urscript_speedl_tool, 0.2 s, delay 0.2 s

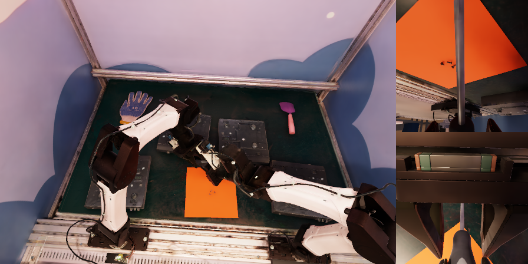R 35 711 330, -61 62 50, 63 0 77, 26. L 12 730 349, 42 82 -38, 64 2 77, 39. Camera 851, 1 84 55, 100 -2 0

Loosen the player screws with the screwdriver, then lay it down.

speedl(in_tool([0.000, 0.000, 0.000, 0.00, 0.00, 0.00]), a=5) # right
rq_move(254) # right
speedl(in_tool([-0.004, -0.001, -0.127, 0.00, 0.00, 0.00]), a=5) # left
rq_move(152) # left
